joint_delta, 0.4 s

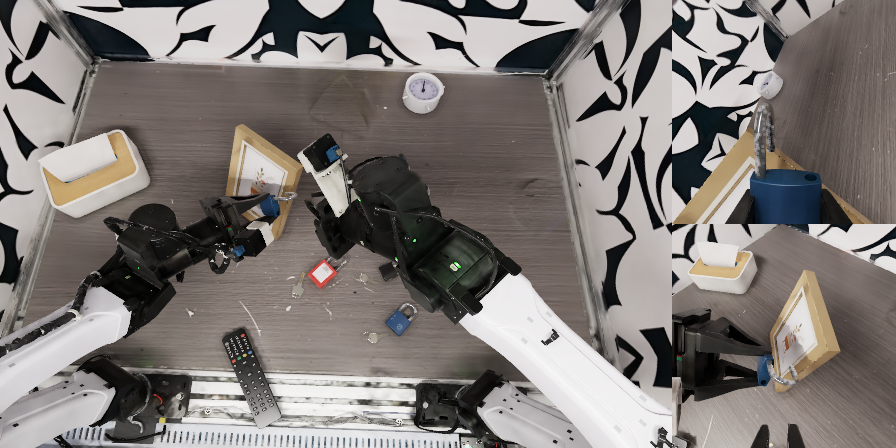R joints 41 76 69 -30 -9 3, 283 -18 262, 49 64 -59, 72 -68 -14, 12. L joints -27 75 27 34 22 52, 308 72 170, 60 -75 -25, -66 -30 -69, 37. Camera 66 -47 777, 34 0 -94, 3 -100 1

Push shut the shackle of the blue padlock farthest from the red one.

R529532528523511512499 L521532479682527518463
